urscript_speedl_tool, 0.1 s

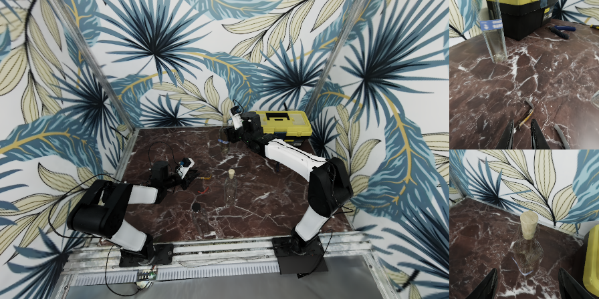R 32 563 585, -45 43 78, 86 0 50, 64. L -139 720 434, 74 37 55, 60 -1 -80, 18. Camera 813, 0 78 63, 100 0 0

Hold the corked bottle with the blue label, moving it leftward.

speedl(in_tool([0.001, -0.006, 0.000, 0.00, 0.00, 0.00]), a=5) # right
rq_move(80) # right
speedl(in_tool([0.000, 0.000, 0.000, 0.00, 0.00, 0.00]), a=5) # left
rq_move(204) # left
